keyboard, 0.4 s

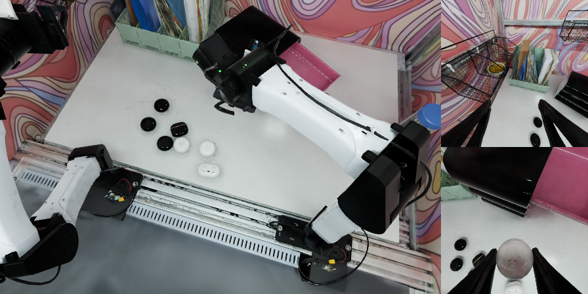R 53 514 370, 13 82 55, 92 10 -37, 51. L -330 309 402, 4 27 96, 100 0 -4, 72. Camera 696, 0 92 39, 100 0 0

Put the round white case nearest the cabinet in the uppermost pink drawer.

R> d47 r13 w30 i1 e7 j2 x24
